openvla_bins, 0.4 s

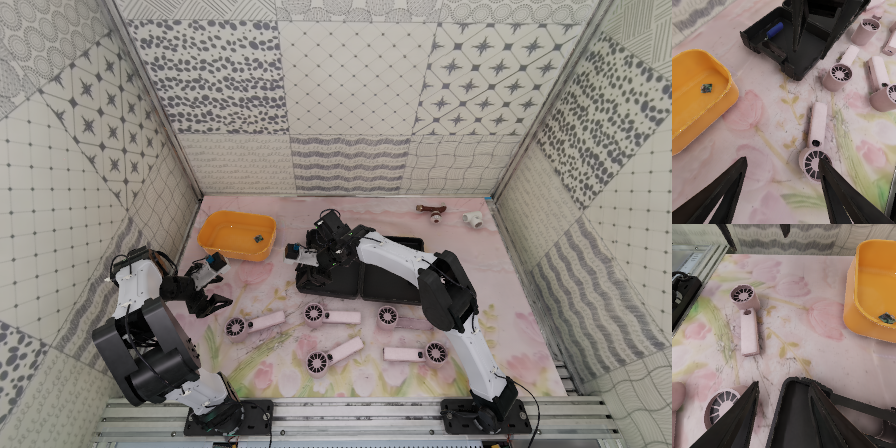R -101 152 891, -73 53 42, -15 -73 67, 49. L -300 175 819, 58 21 79, 52 65 -55, 77. Camera 886, 1 -64 -77

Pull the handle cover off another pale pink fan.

108 157 116 129 121 119 143 126 173 126 126 125 131 222
